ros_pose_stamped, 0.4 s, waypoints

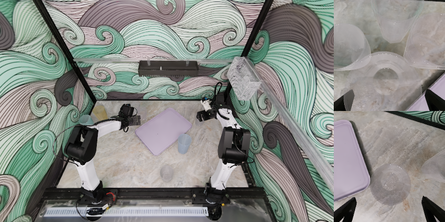R 469 -326 136, 54 20 -82, 34 -94 0, 97. L 469 189 77, 65 4 -76, 8 -100 1, 96. Camera -130 -64 879, 65 0 -76, 0 -100 0
right_pose: {position: {x: 0.4686, y: -0.3264, z: 0.1364}, orientation: {x: -0.939, y: -0.166, z: -0.297, w: 0.053}}
right_gripper: {position: 0.0968}
left_pose: {position: {x: 0.4694, y: 0.1890, z: 0.0769}, orientation: {x: -0.938, y: -0.040, z: -0.345, w: 0.009}}
left_gripper: {position: 0.0964}

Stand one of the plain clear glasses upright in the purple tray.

right_pose: {position: {x: 0.4683, y: -0.3265, z: 0.1358}, orientation: {x: -0.939, y: -0.165, z: -0.297, w: 0.053}}
left_pose: {position: {x: 0.4861, y: 0.1963, z: 0.0787}, orientation: {x: -0.933, y: -0.042, z: -0.357, w: 0.015}}
